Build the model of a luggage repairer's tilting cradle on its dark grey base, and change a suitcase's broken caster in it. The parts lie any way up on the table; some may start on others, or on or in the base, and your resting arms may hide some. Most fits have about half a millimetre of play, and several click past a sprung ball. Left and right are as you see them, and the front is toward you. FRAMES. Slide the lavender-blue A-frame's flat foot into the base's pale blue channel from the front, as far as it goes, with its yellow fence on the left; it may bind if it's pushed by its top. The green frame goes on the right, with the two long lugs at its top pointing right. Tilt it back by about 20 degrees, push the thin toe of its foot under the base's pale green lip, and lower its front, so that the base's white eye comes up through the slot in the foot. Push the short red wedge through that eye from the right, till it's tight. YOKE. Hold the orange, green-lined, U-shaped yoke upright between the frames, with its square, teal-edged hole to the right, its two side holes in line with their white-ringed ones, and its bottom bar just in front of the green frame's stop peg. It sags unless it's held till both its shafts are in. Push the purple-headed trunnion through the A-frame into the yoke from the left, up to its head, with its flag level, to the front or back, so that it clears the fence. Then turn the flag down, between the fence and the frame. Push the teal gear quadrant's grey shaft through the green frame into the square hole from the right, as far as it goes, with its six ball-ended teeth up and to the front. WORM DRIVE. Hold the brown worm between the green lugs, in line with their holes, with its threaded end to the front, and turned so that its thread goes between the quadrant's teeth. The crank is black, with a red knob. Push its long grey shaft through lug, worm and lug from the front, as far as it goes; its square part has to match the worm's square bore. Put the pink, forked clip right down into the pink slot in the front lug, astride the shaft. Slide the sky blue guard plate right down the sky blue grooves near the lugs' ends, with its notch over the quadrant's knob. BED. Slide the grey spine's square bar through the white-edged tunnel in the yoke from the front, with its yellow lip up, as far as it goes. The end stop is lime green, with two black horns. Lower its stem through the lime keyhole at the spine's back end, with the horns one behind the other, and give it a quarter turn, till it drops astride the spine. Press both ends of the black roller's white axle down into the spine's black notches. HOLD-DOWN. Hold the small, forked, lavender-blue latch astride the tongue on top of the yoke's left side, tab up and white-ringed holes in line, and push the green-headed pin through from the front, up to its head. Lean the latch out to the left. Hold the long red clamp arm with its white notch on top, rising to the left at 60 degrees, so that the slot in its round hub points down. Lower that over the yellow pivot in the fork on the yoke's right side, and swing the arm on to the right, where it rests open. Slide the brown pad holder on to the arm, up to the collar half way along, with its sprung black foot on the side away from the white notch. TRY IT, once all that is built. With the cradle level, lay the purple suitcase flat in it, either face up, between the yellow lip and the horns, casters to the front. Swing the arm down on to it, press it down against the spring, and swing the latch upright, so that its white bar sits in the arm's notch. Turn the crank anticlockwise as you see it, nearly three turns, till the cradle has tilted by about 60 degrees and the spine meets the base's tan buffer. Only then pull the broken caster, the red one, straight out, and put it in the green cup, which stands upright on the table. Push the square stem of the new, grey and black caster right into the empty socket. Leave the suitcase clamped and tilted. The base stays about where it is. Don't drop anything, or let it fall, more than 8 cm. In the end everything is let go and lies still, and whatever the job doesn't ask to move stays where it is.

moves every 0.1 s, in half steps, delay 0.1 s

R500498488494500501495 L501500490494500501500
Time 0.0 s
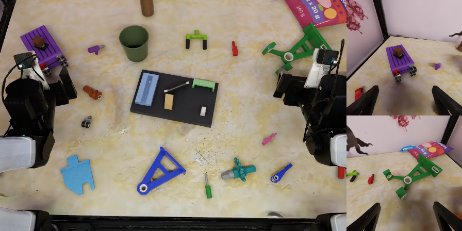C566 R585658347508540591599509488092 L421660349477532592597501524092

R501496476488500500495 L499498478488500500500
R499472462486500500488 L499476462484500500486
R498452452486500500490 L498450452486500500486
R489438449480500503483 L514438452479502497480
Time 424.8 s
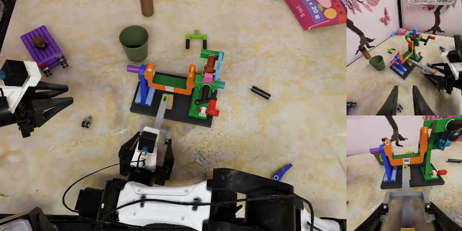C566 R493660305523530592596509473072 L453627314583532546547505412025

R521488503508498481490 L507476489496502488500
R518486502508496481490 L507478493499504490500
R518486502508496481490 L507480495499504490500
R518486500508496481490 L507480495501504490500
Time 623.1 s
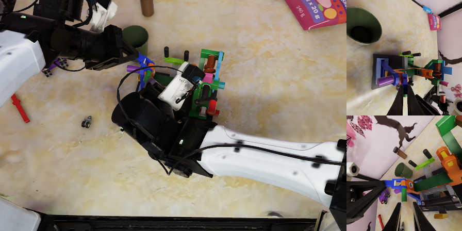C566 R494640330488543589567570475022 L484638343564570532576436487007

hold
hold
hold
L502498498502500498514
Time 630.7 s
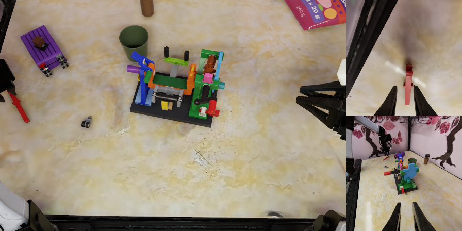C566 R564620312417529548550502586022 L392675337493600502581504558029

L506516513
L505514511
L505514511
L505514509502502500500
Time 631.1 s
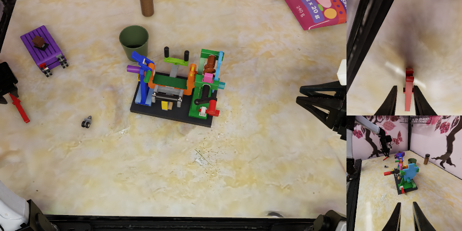C566 R564620312417529548550502586022 L392678337493600503581504558029

L505510509
L505504511
L505498511
L505496511
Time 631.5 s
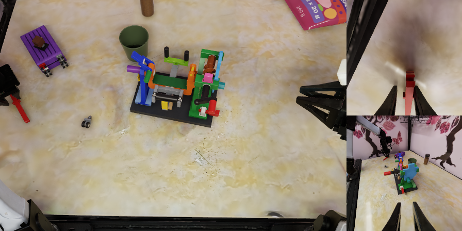C566 R564620312417529548550502586022 L392680337493600502581504558029

L505496511
L505496511
L505496509
L503496508
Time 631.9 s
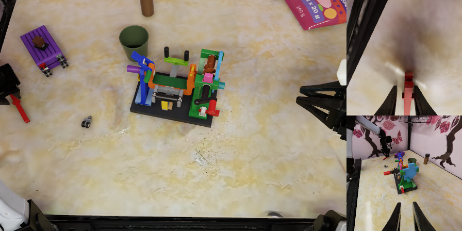C566 R564620312417529548550502586022 L392680338493600503582504558029

L501496506
L501496504
L501496504
L501496504
L501496504
L501496504
L501496504
L499496504
L498498502
hold
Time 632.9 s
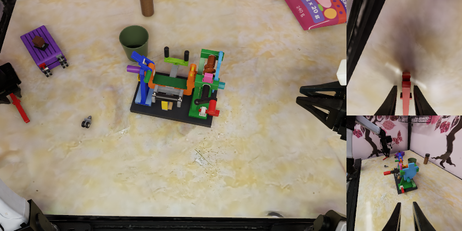C566 R564620312417529548550502586022 L393680339493600503582504557029

hold
L500500498500498500471
L500500498500498500471
L500500498500498500489
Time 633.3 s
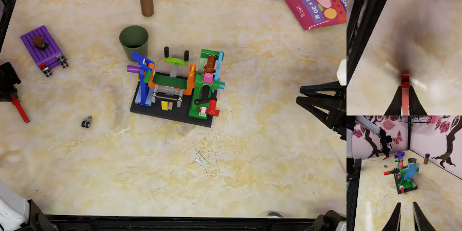C566 R564620312417529548550502586022 L393679339493600504582504557011

L500500498500498500490
L500500498500500500490
L500500498500500500490
L503480492498500498490
L506462485494500497490
L503442494498500498490
L498426502502500502490
L498440502
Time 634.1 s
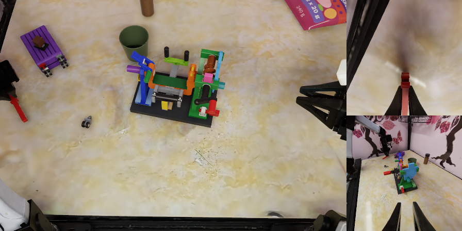C566 R564620312417529548550502586022 L393676339493600502582504557011

L501456496
L503472494
L503480494
L501480496
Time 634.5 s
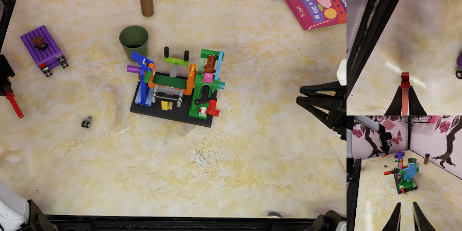C566 R564620312417529548550502586022 L393672339493600503582504558011

L500480498
L500480500
L498484502
L498490502
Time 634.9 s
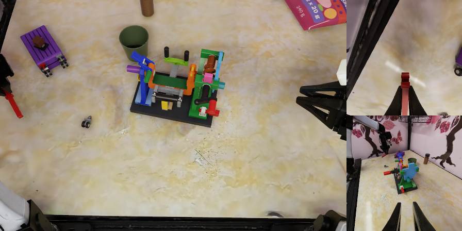C566 R564620312417529548550502586022 L393670339493600503582504558011

hold
hold
hold
R497494508500504502500 L517496510505492493490
R492490515501506504500 L535490520510482487490
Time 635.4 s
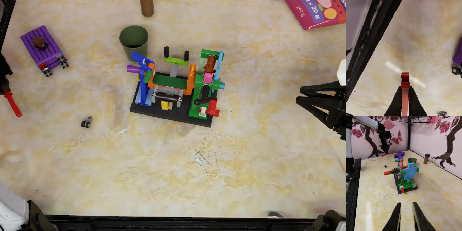C566 R564620312417529548551502586022 L393669339493600504581504558011

R485484522501512508500 L561476536517474478490
R478478529501516508500 L583464550521468473490
R470470536502522512500 L604448557524462465490
R467460545504530516500 L618440557523458459490
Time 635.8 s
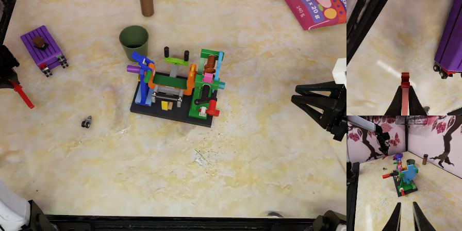C566 R561620313419527552555505584022 L402666344500599510574493566011

R456454552505538524500 L625434550518458453490
R449444559508546529500 L627432544516458450490
R441436562508552533500 L628430536509460446490
R442430566511556535500 L629430528505462445490
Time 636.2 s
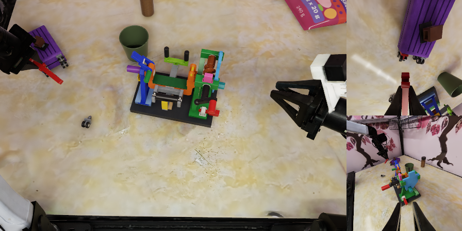C566 R551619315423522560563512577022 L421656352517596522558472576011

R444426566513560539505 L630426520501464443490
R448426565513562541505 L631424513497468442490
R446424565514566543500 L628420506493470442490
R444420566512568547500 L627416500490474441490
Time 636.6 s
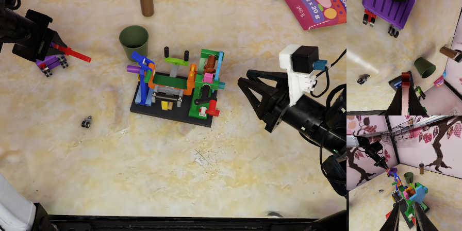C566 R536615319432513572573520566026 L440644356536589527537459584011

R436416565511570551500 L626414490484476442490
R432398563515570555500 L625412482480480440490
R423382560518570558505 L622410474476484443490
R419382557518568560505 L619412467473486443490
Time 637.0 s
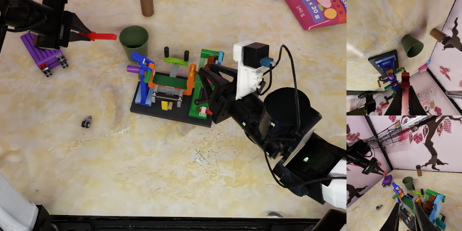C566 R518616326448511585583531546027 L460631355555579528517457589011

R422396550515562557500 L606416462473490447490
R429410541511556553500 L596422461474494451490
R442422534510548547500 L578432466477496459490
R449430525509540541500 L567440471480500466490
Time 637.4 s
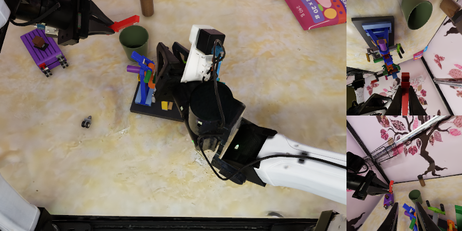C566 R501608332469501595585544528031 L475619349571567522504466594011

R462442517508530533500 L552452477485502474490
R467452510506522528500 L540462483489502479490
R482460504505514522500 L525478487492502487490
R492468499506510517500 L515486492495502491490
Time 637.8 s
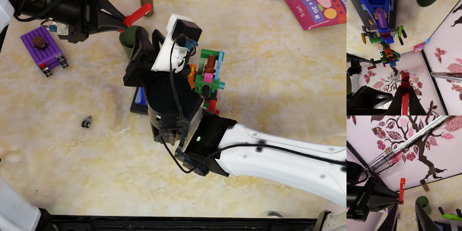C566 R493603336481497598583553518031 L482612346577561518500472596011

R498476496504506514500 L512490496499502492490
R496480497504504512500 L510492499499502492490
R493480495505504511500 L510492499501504494490
R493478495505502511500 L510494499501504494490
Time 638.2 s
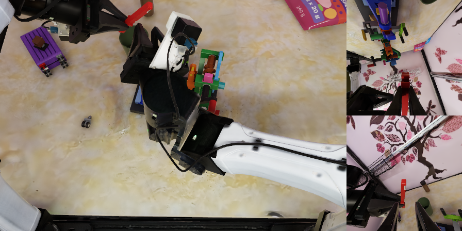C566 R493602336483496599582555516031 L483611345578560517499474596011

R494480497505502509500 L508494499501504494490
R498482498503502508500 L506496501
R500488500503502506500 L502498502
L501502504
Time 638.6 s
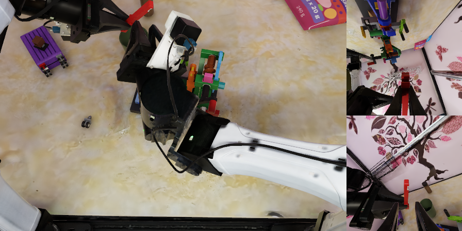C566 R493599335485494599580558516031 L484610345580558516500473596011

L500502502
R498504500 L500504502
R498504500 L498504502
L498504502
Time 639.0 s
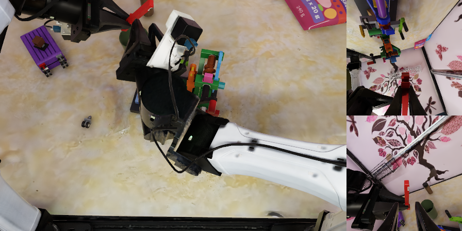C566 R493599335485493599579559516031 L484610345580558516500473596011

L498504502
L498504502
L500504502
L500504500
L500504500
L498504500
L498504502
L500504502
L500504500
L500504500
L500504500
R498502514 L500504500
R497500527499500496500 L500504500
R496500533 L500504500
R498496531 L498504502
R502494530 L500504500
R504494528
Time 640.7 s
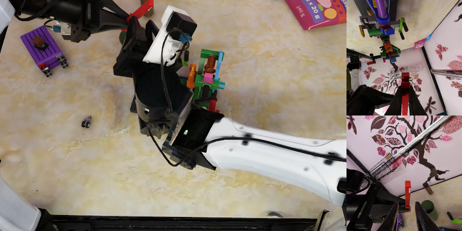C566 R491600338485493599580558516031 L484610345580558516500473596011

R503494526
R503494526
R501494526 L498504500
R501494524500500500500
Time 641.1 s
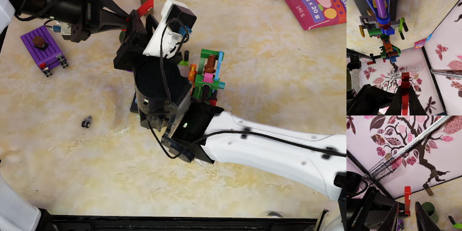C566 R491599341485493599580557516031 L484610345580558516500473596011

R503496520 L498504500
R504498514
R505498509
R505496509
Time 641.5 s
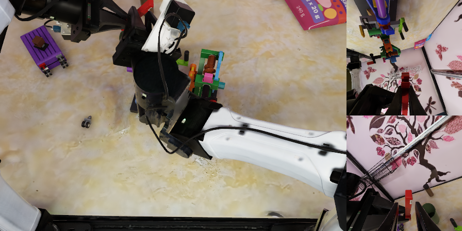C566 R491599343486493599581557516031 L484610345580558516500473596011

R505496509
R505496509
R505496509
R503496506
hold
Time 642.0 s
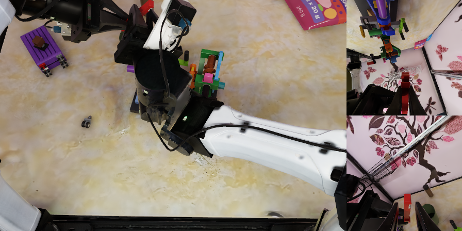C566 R492599344486494599581557515031 L484610345580558516500473596011

hold
R500500500500500500469
R500500500500500500469
R500500500500502500488
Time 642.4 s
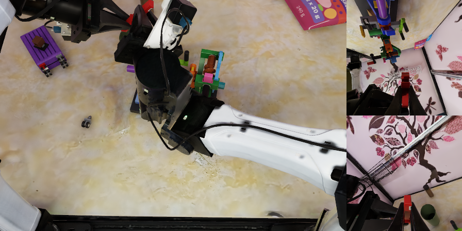C566 R492599344486494599580557516010 L484610345580558516500473596011

R498498498500500500492
R498498498500500500492
R500498498500500500492
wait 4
L500500500500500502514
L500500500500500502511
L500500502500500502509
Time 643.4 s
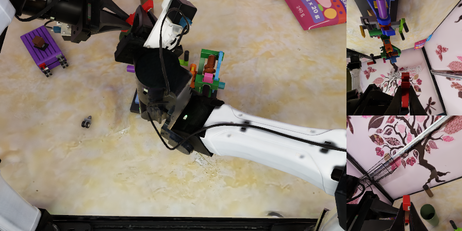C566 R492599344486494599581557515009 L484610345580558516500474596017

hold
L500496502
L502494502
L487484494
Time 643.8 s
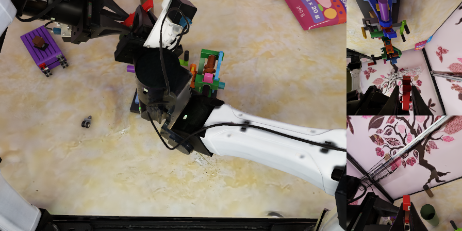C566 R492599344486494599580557515009 L484611345579559515500475597022

L476480489500502500500
L470476484
L474480485
L468478490498500496500
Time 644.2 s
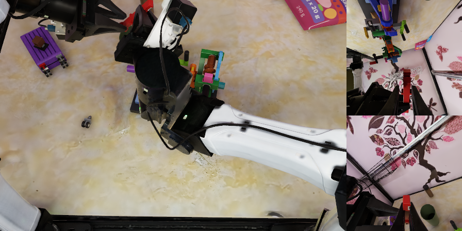C566 R492599344486494599580557515009 L482609344579560516501474596022

L461468495501498496500
L469468498503498496500
L483480496
L499492492497504494500
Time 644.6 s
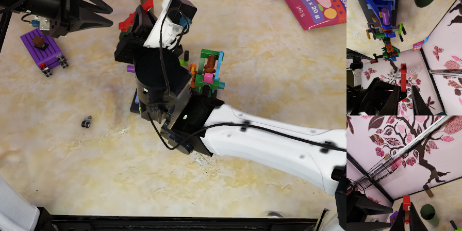C566 R492599344486494599580557515009 L476606344578560518499472596022

L501492494497504494500
L501492496499502494500
L501492496499502492500
L499492496499500494500
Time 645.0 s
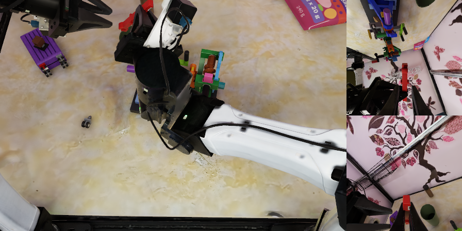C566 R492599344486494599580557515009 L476606344578560517500473596022

L499494496
hold
hold
hold
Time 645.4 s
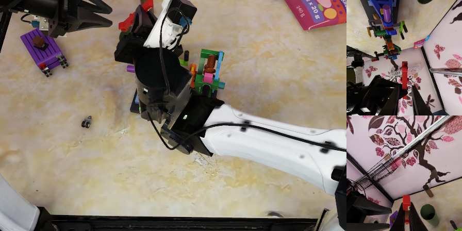C566 R492599344486494599580557515009 L476605344580558516500473596022

hold
L498496498
L500494500
L500494500
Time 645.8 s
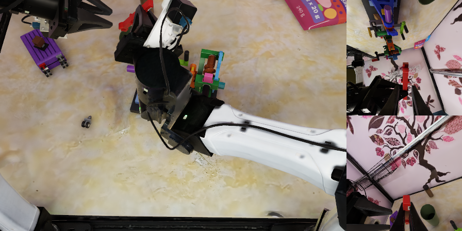C566 R492599344486494599580557515009 L476606343580558516500474597022

L500494500
R501514504495504491492 L496494497518510502500
R501528506490506481492 L491494493535520504500
R501542508482510470492 L482498488555534507500
R499548510479514462492 L476500483572542509500
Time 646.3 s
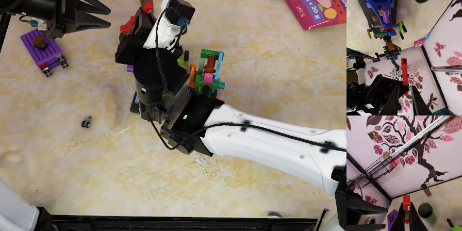C566 R492601344486497599583554513009 L475605342580558517504466594022

R504548512476518455492 L471502478588550513500
R507558511473520447492 L468504474601556515500
R513566506470520441492 L468504472607558516500
R519566504470520437492 L470506472611558518500
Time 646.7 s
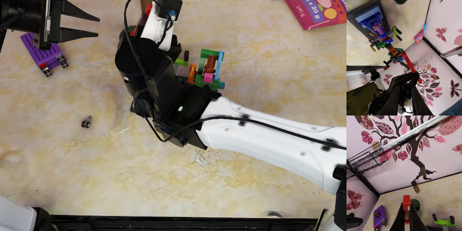C566 R493605346495509599592538502009 L470606337581555522524436573022

R526558497472518437492 L472510469611556520500
R531552494472518437492 L474510469614554522500
R537544489474518437492 L476510469616552523500
R539538487475518435492 L476512469616550523500
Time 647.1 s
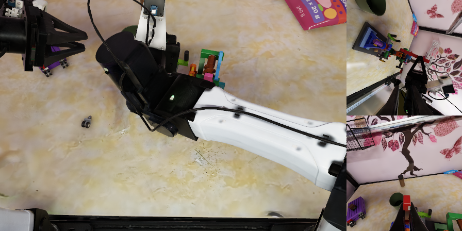C566 R496610346506522597599511491009 L464609330582550528543414527022

R544532482477518432492 L478514469616548525500
R548526480477516432492 L480516468616548527500
R550516477479516434492 L484518468617546529500
R550508477481514434492 L484520468617544531500
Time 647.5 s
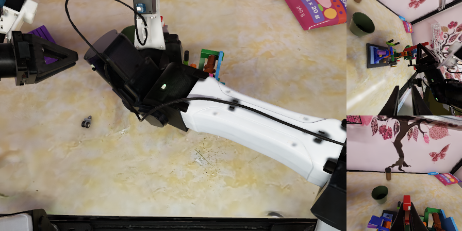C566 R500613345520529594597482485009 L459614323583543535553419474022

R544506480486512441492 L486522468615542532500
R536510483489510449492 L486522468615540534500
R523516489493508465492 L490522471605534531500
R507520495499506480492 L492522471597530530500
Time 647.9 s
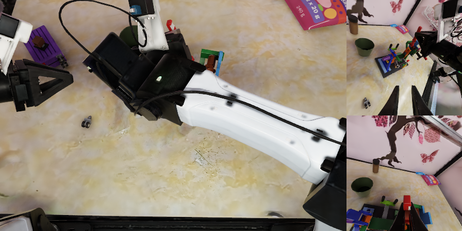C566 R506613343531530590590459483009 L456619317584537541554452431022

R502520498502504488492 L495518476582526524500
R500520498503504492492 L496514482569522521500
R500522498503504492492 L496512488550516516500
R500522498503504492492 L499510490536512510500
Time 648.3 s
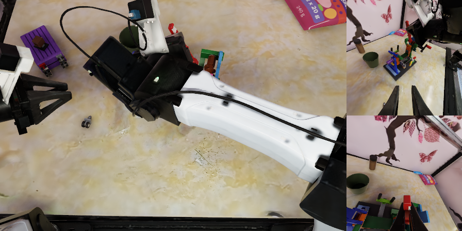C566 R507615343533530590588455483009 L454623313584532544550487415022

R498520498503504492492 L501504494525508505500
R498516498503504494492 L502500498514506502500
R498514498503504494492 L502498502510504501500
R498512498503504494492 L501498504506504499500
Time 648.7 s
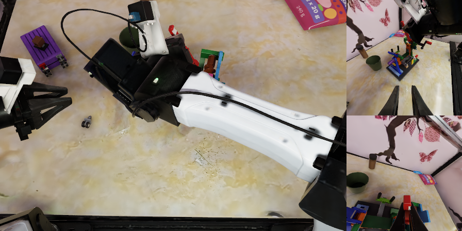C566 R507616343533530589587454484009 L454625312584530546548498412022

R498512498503504494492
R498510498503502496492
R500504498
hold
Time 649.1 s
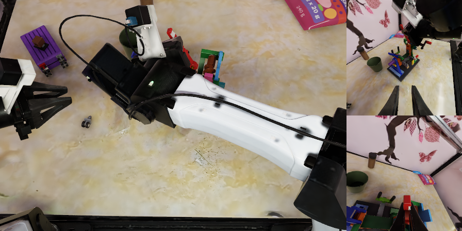C566 R506618342534529589586451483009 L454624312584529545547501412022

R502496500
hold
hold
hold
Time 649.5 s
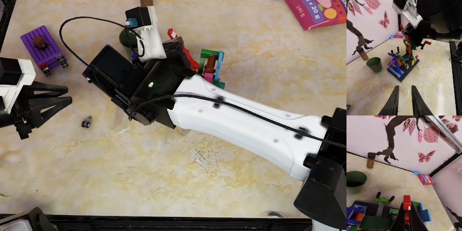C566 R506618342535528589585451482009 L454624312585529545547501412022

R500496500
hold
R502498502
R503498506502502502492
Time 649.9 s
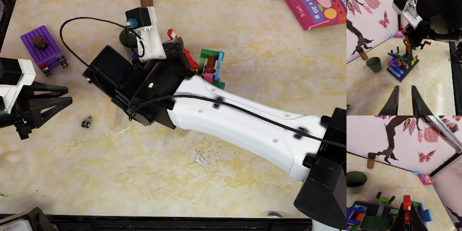C566 R506618342535528589585451482009 L454625312585529545547500412022

R505500505
R505502505
R505502505
R505500505
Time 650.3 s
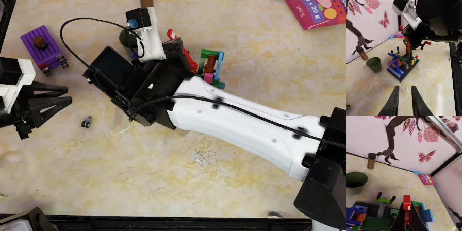C566 R506619342535527590586452481009 L454624312585529545547500412022

R505498505
R506498503
R506500503
R504500503
R504498501
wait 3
R502500502
hold
R502502502
hold
R502502502
